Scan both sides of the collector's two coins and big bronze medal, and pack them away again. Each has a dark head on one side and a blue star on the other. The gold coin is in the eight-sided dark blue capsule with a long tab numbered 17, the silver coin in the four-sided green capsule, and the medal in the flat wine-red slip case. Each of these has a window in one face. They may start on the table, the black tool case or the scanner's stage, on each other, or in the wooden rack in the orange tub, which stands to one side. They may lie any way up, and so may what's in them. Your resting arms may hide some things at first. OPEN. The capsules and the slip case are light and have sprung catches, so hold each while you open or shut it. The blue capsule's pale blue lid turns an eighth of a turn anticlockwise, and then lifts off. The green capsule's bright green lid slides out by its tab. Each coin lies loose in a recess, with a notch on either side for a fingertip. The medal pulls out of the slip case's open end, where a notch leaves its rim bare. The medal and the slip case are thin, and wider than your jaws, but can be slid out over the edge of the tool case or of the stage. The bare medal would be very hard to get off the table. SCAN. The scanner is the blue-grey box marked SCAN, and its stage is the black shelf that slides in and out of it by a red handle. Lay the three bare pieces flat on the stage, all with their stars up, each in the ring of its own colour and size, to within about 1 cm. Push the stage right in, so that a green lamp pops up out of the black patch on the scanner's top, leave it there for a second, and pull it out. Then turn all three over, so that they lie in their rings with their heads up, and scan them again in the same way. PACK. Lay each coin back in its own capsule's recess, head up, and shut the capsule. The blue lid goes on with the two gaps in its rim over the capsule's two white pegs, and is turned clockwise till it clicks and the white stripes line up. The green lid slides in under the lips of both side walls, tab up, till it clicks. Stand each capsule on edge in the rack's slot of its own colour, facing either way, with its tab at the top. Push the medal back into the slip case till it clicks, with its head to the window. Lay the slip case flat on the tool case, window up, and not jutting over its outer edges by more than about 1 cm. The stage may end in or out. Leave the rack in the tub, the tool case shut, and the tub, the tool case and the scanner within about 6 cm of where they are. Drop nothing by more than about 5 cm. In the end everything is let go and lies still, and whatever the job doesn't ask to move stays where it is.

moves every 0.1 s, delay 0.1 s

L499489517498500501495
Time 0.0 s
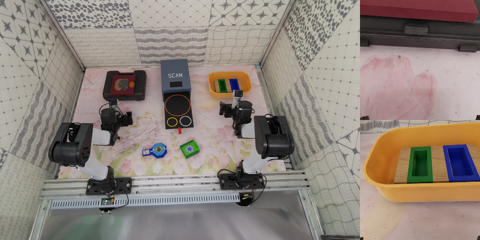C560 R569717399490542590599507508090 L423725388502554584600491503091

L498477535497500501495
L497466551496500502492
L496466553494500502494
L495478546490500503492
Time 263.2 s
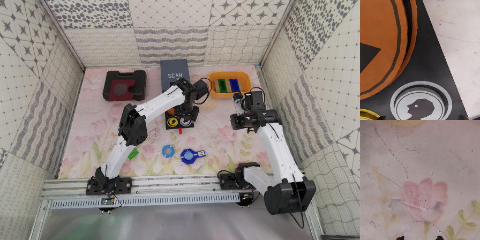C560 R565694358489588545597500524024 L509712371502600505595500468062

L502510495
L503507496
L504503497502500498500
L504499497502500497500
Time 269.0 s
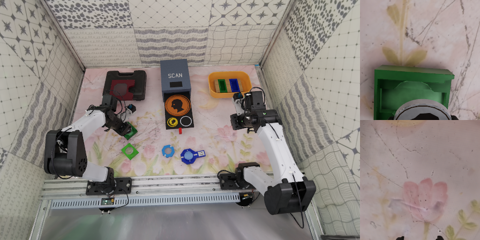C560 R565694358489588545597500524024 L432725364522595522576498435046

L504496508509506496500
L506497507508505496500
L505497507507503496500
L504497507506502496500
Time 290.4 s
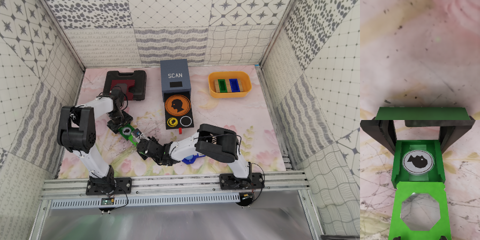C560 R452726345440556557568499573029 L426734369501600501567499575070

R493498503
R494496502
R493492501
R493491501
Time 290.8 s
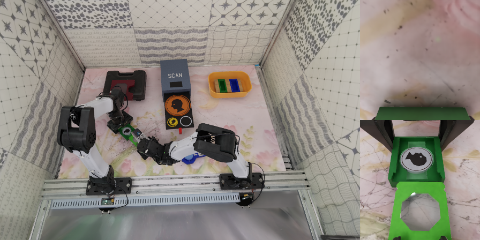C560 R452727346440557557568498574029 L426734369501600501567499575070

R493491501
R494491501
R495492501
R497495501
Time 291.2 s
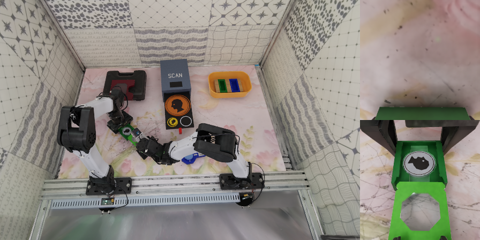C560 R451726346439556556567499574029 L426734369501600501567499575070

R498497500
R499497500
R499498500
hold
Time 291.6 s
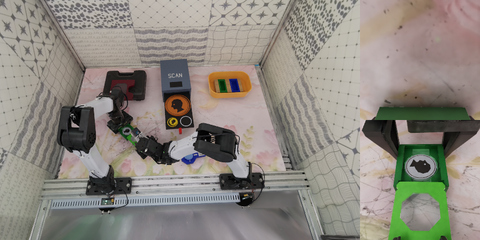C560 R450726346438555556567500574029 L426734369501600501567499575070

hold
R500502501
R500506502500499499490
R500510503
R501514504500498498490
R503519502500498497490
R505522500499498497490
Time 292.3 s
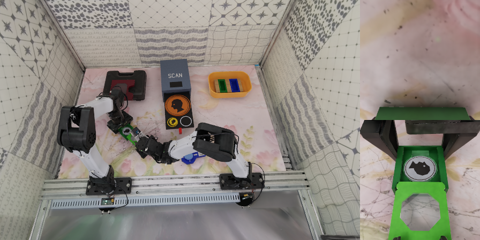C560 R450727348437555555566499575029 L426734369501600501567499575070

R502516500500499498490
R500512501500500499490
R498509502
R496505503501500500490
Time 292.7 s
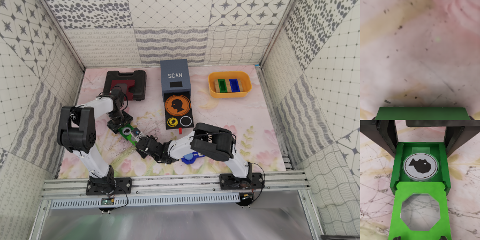C560 R449729348437555555565499576029 L426734369501600501566499575070

R496503504
R496504505501500501490
R495505506
R495505505
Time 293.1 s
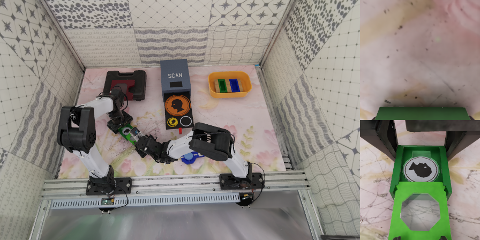C560 R448729349436554556566499576029 L426734369501600501567499575070

R496504504
R498503501
R499503500
R499503500
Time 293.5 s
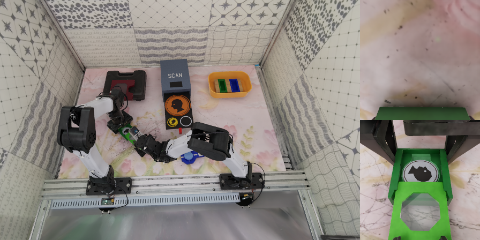C560 R447729350436553556566499576029 L426734369501600501567499575070

R499503500
R499503500
R500503500
R501503500
R501503500
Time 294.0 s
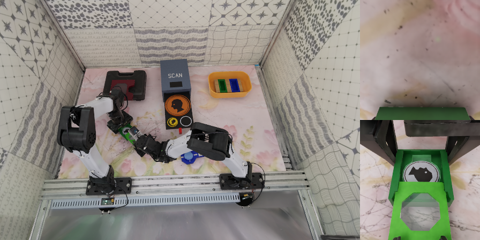C560 R446729350436553556566500576029 L426734369501600501567499575070

R501502500
R501502499
R501502500
R501502500
R501502499
R501502499
R501502500
R501502500
R501502500
R501502499
R501502499
R501502500
R501502500
R501502500
hold
hold
R501502499
R501502499
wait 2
R497501504501500500490
R492501508501500501490
R488501512502500502490
R486501514
R488501512
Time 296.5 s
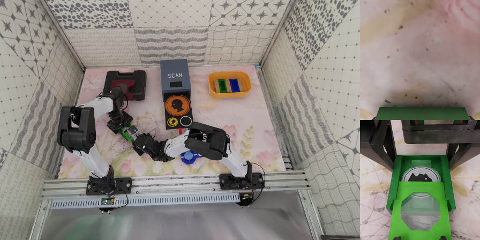C560 R443730353435551557566500575029 L426734369501600501566499575070

R490502511500500498490
R491502510
R491502510
R491502510
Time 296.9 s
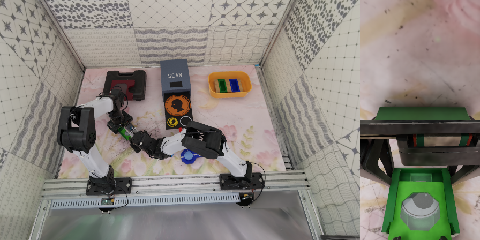C560 R439730357435550557566499575029 L425734369501600501566499575070

R492502509
R494502508
R494503507
R495503506
